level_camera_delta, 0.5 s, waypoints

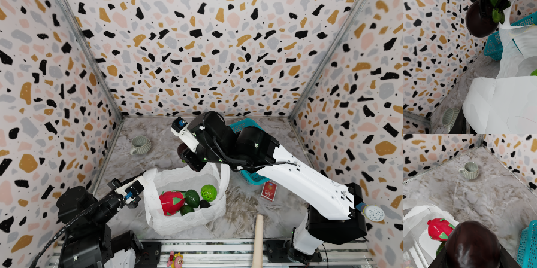R -38 443 296, -55 69 47, 60 -6 80, 51. L -178 492 236, 54 17 83, 62 59 -52, 6. Camera 794, 1 77 64, 100 -1 0

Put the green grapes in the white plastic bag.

R476555442513454463490 L500500500500500500494
